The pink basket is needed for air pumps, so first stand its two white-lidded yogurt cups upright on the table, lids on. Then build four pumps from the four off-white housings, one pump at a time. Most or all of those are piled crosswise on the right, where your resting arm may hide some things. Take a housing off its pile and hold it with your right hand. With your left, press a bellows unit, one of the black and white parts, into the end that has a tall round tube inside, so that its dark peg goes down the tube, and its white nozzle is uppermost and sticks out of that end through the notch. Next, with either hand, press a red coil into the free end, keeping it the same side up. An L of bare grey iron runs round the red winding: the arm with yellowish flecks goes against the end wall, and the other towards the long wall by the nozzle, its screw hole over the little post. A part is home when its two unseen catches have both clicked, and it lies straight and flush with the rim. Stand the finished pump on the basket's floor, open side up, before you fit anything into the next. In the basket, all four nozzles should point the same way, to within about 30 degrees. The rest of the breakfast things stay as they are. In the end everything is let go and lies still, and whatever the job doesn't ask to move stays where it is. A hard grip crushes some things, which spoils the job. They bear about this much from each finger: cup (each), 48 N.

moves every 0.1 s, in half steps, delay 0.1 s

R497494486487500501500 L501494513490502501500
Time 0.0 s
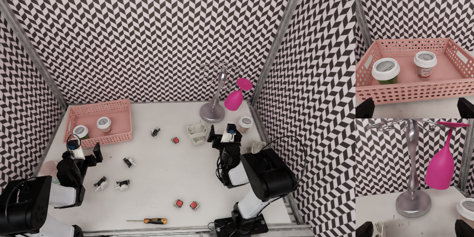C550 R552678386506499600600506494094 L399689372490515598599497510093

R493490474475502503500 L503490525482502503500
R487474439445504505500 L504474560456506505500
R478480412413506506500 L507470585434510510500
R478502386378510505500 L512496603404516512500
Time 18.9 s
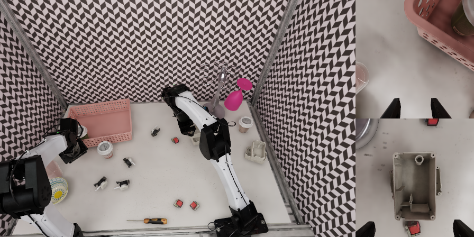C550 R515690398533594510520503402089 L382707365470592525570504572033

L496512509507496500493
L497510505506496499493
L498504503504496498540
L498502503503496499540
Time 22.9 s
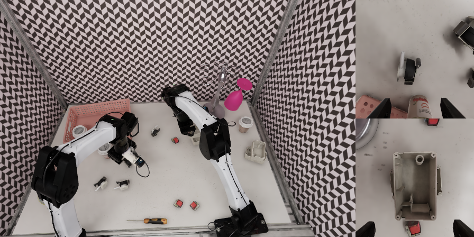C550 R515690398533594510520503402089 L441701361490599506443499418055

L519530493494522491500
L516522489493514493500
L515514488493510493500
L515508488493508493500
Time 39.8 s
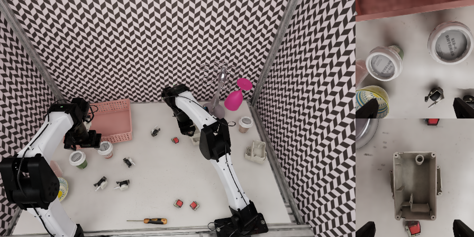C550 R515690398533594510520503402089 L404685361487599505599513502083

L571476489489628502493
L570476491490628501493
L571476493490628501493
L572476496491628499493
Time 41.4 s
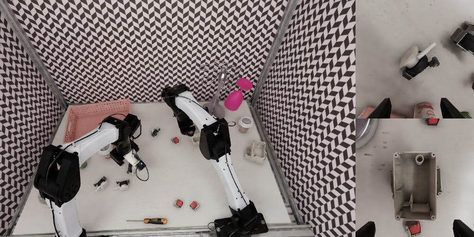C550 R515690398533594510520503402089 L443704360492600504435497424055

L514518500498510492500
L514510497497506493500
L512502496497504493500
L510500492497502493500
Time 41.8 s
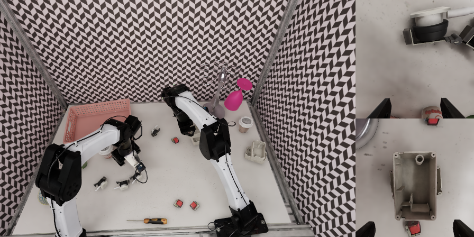C550 R515690398533594510520503402089 L444707361493600505430499429055

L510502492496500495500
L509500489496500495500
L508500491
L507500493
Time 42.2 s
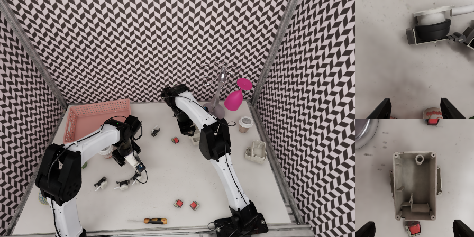C550 R515690398533594510520503402089 L445707361494600505429499430055

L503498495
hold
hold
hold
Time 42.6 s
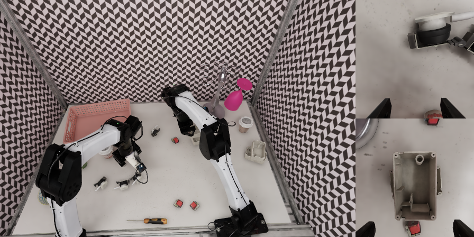C550 R515690398533594510520503402089 L446707361496600505429500430055

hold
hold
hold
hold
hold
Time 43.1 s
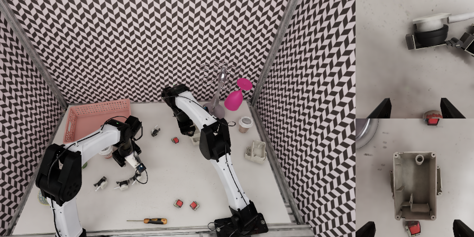C550 R515690398533594510520503402089 L446707360495600504429499430055

hold
R504510500498500499500 L496484495503490492500
R509520501 L494470487504480486500
R509534501495498497500 L485438464507454467500
R506538506495498497500 L479406448512432448500
R502530511 L472412439510410433500
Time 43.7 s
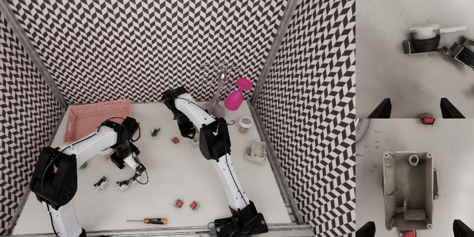C550 R516694397535593506520499402089 L444704356502600503437504422055

R505534510 L480436439505402422500
R506536509 L490482439492402416500
R505530510 L494508444484404411500
R503518514 L498528456483414413500
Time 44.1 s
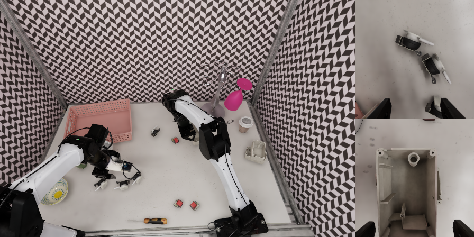C550 R516698397536593505521497402089 L437696343527596511478518404055

R501510513 L503536466483422415500
R502504511 L510530488492446435500
R505504508 L515520507498466451500
R506504506 L514506526511484469500
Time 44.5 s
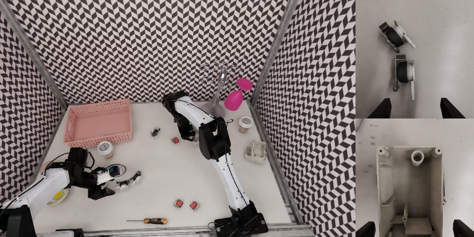C550 R516700398535593506521498402089 L434706330554583514527500404055

R504504505 L510506528513490480500
R502502504 L508504522512496489500
L504500519510498492500
L503494518509498494500
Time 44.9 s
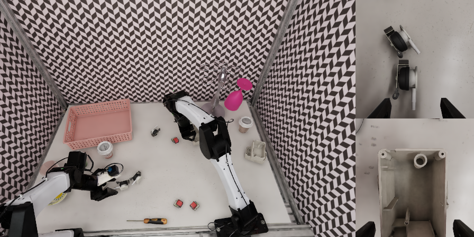C550 R516700398535593506521499402089 L436708331561577519533497406055

L502496516509498494500
L501494513509498494500
L501494513508498495500
L501496510505498496500
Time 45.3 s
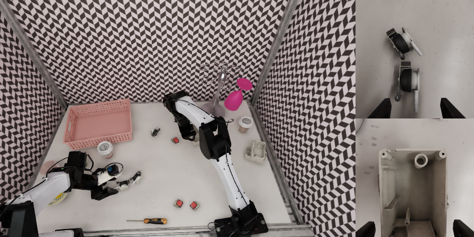C550 R516700398535593506521499402089 L436708332562576520533498406055

L500496507
L500498504
hold
hold
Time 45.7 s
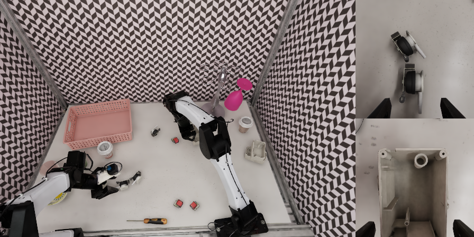C550 R516701398535593506521498402089 L436708334563575522534500406055

hold
hold
R500498500500500500460 L502508504500504500500
R500498500500500500460 L502514511500508500500
R500498500500500500460 L507524512500508500500
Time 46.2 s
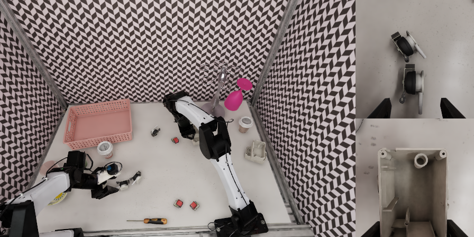C550 R516701398535593506521498402063 L436708334563574522534499406055

R500498500500500500460 L509528513503506502500
R500496500500500500460 L509522515509506501500
R500498500500500500460 L508522510506504502500
R501480498 L507514507506504502500
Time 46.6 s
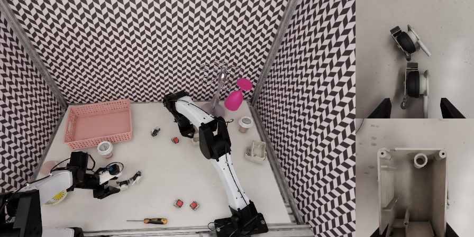C550 R516701399535593506521498402056 L436712335563574521533498406055

R501462498 L507506507504504500500
R494438484493480503490 L506502506
R488422466486458507490 L505500503
R477434443476426511490 L506500502
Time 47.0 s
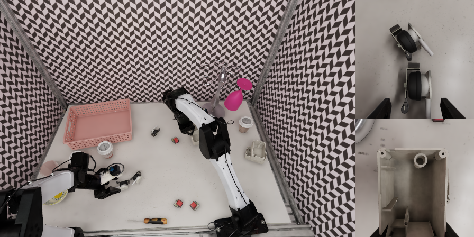C550 R516696399534594508525499403056 L437714336563574521533499406055

R465432432474404519490 L504500500
R452432424478386524490 L504500500
R438442429483376530490
R434460433488372530490
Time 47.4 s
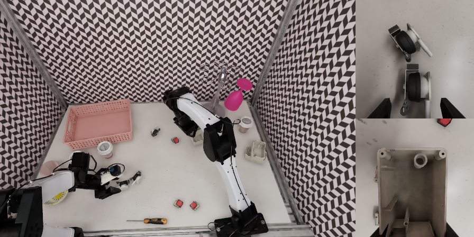C550 R515691392529596505556487418056 L437714335564574521532499405055

R432474439491370532490
R431480444498370532490
R430478446503370533490
R426478445509368534490
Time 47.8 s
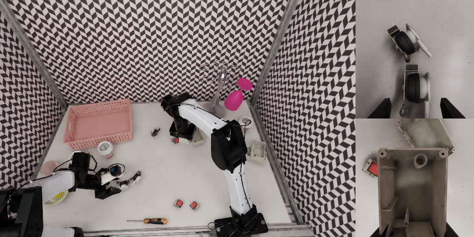C550 R509689380515599507593488466056 L437714335564574520532499405055

R423478446513368535490
R424494444521368535490
R424506444523368534490
R423528446529370536490
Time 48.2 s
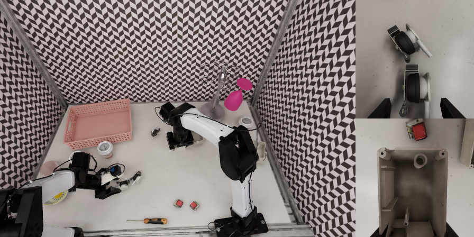C550 R502690370500600509596498527056 L437714335564574520532499405055

R419540452534370536490
R421546461536384537490
R420540472537396538490
R430532491531428537490
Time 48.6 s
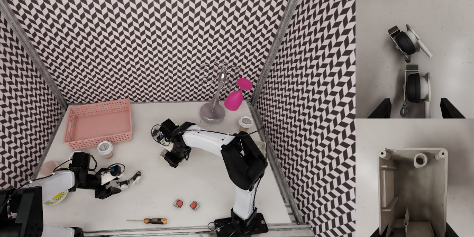C550 R497703358485598510559501581056 L437714335564574521532499405055

R437526505524454532490
R445512512519474529490
R453508510513484525490
R464514501507490519490
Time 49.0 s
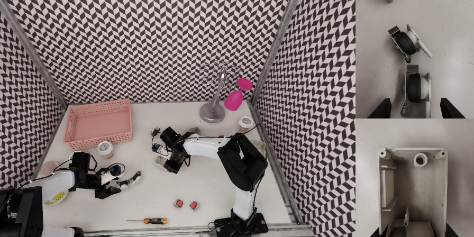C550 R494710357475596514540497591056 L437714336564574521532499405055

R470516495504492517490
R476514489501492513490
R481512485498492511490
R485510483497494508525
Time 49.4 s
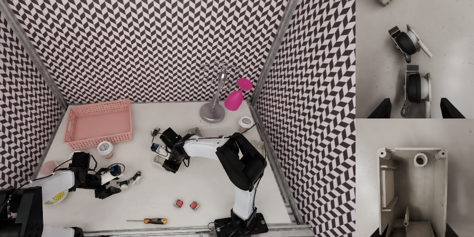C550 R491711359471594517539495592056 L437714336564574521532499405055

R488510482496494507525
R489510481496494507523
R488506482497494508500
R487500487497494508500
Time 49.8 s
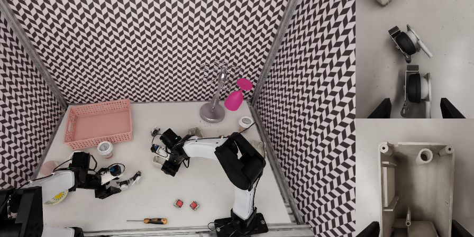C550 R491712359471594517539496592080 L437714336564574521532499405055

R484494495500496507500
R487490501501498506500
R491480503503500509500
R495470504505500510500
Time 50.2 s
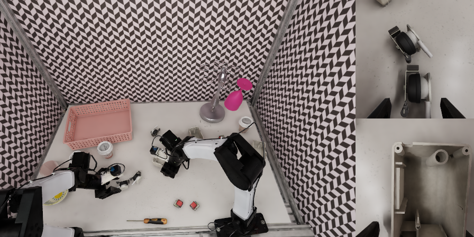C550 R490713357468594515537498593080 L437714336564574521532499405055

R495468504513500532500
R496466507521502552500
R492466509528502568500
R480458527535502579500
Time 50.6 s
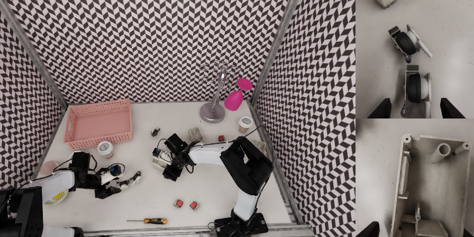C550 R492713353456588517536500593080 L437714336564574521532499405054

R465448537538502584500
R460436541541502588500
R461438539534502572500
R465446537529502559500
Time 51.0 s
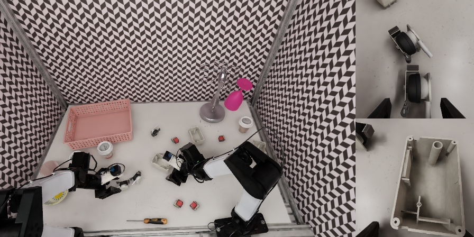C550 R493715352433570525536501593080 L437714336564574521532499405054

R470456535522504540500
R482470529516504527500
R489474524510506518500
R497482519506506513500
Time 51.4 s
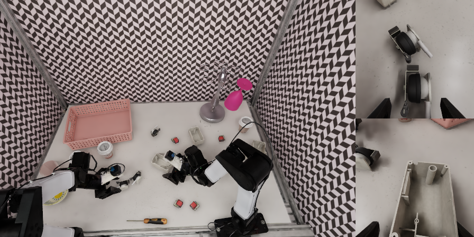C550 R490712354421552531535499594080 L437714336564574521532499405054

R501486517502506508460
R503492514501506506460
R504494512500506504460
R506496513500506504460
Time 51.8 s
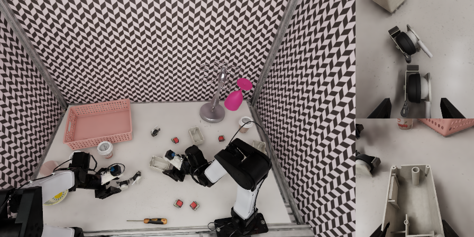C550 R489711355419549532535498594056 L437714336564574521532499405054

R504494512501506503460
R502494508501504503460
R500504504
R500514504
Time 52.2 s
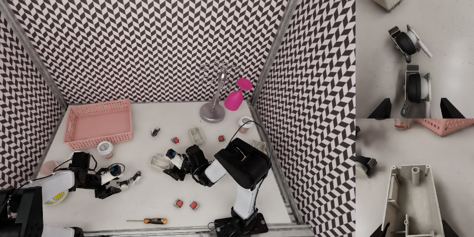C550 R490711356419548533537499593056 L437714336564574521532499405054

R501516503
R502512501
R504512498
R505512496
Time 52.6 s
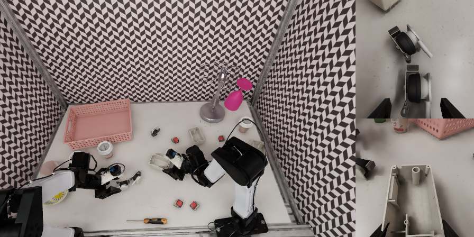C550 R489711357418545534537498593056 L437714336564574521532499405054

R507512497
R505512496
R505512496
R505512496
R505512496
R505512496
R505510496
R505510496
R505510496
R505510496 L500500500500500500460
R505510496 L500500500500500500460
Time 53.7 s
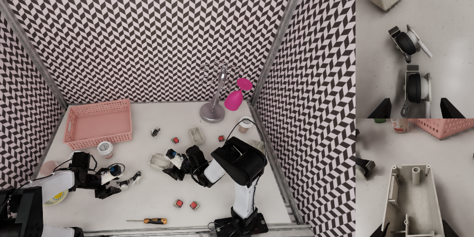C550 R489711357418545534537498593056 L437714336564574521532499405054

R505510496 L500500500500500500465
R503510495 L500500500500500500470
R505510496 L500500500500500500470
R505510496 L500500500500500500470
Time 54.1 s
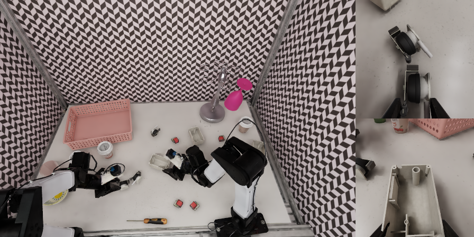C550 R489711357418545534537498593056 L437714336564574521532499405031

R503510495 L500482500
R503508495 L500464500
R503508495 L500416500
R503508495 L501374498
R502506497 L528358511500514504490
R502506497 L555368519495526508490
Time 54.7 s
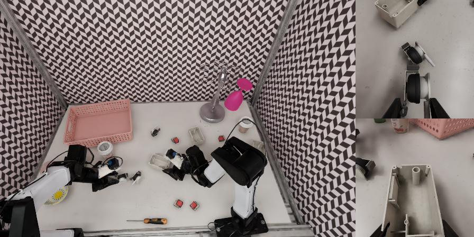C550 R489711357418545534537498593056 L437704339564574523531503405031

R502506497 L592428535487546513490
R502506497 L608480553482556517490
R502506497 L615526565485564516490
R502506497 L614542574491568513490
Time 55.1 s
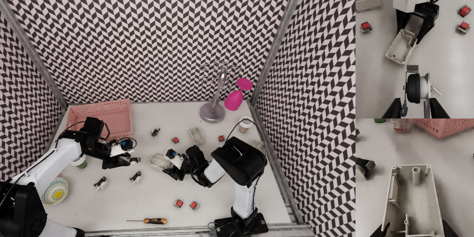C550 R489711357418545534537498593056 L455685351565576507505505400031

R502506497 L591552559497560508490
R504506498 L571560546501552503490
R504506498 L538556515497536501490
R502506497 L518544502497524501490
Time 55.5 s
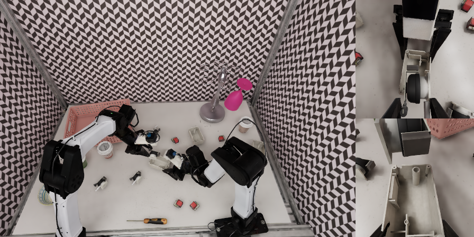C550 R489711357418545534537498593056 L471693363562578489477504403031

R502506497 L505528492496514500490
R502506497 L501520491498508499490
R504506498 L501514491498506499490
R504506498 L501512491
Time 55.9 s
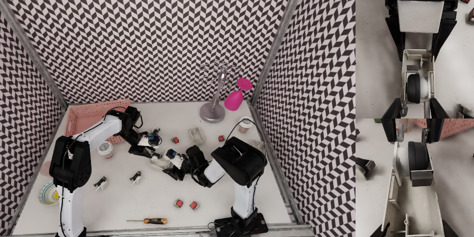C550 R489711357418545534537498593056 L473699364560578483469503405031

R502506497 L499512490
R502506497 L499512490
R502506497 L499512490
R504506498 L499512490494502498490
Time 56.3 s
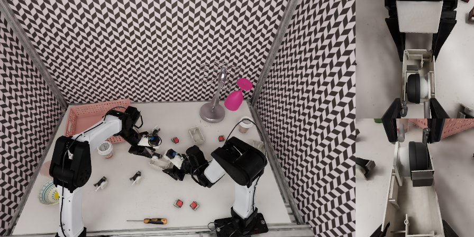C550 R489711357418545534537498593056 L473699364560578483468504405031

R504506498 L499510490
R502506497 L500506493
R502506497 L500500496
R502506497
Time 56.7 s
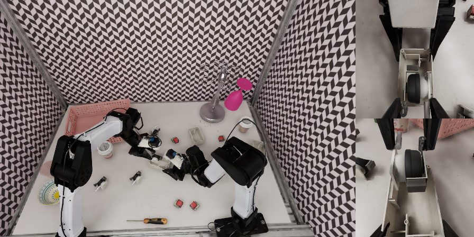C550 R489711357418545534537498593056 L473701363559578481467502406031

R504506498
R504506498
R502506497
R502506497
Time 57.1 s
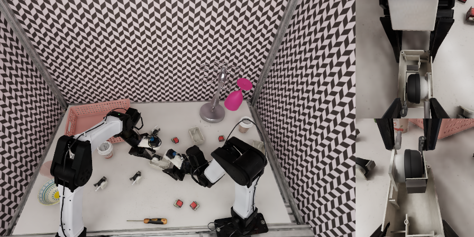C550 R489711357418545534537498593056 L474701363560577481467502406031

R502506497
R504506498
R504506498
R502506497
R501506498 L507500500501502503490
R502506497 L513500499
R501506498 L512504500
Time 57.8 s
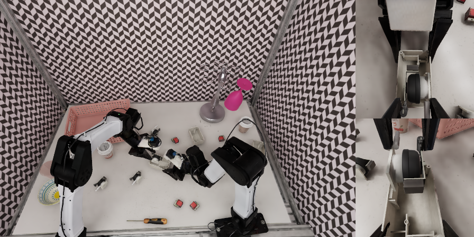C550 R489711357418545534537498593056 L473701363560577480467502406031

R503506499 L509510504
R503506499 L505516508
R502506497 L501524510
R502506497 L498530506
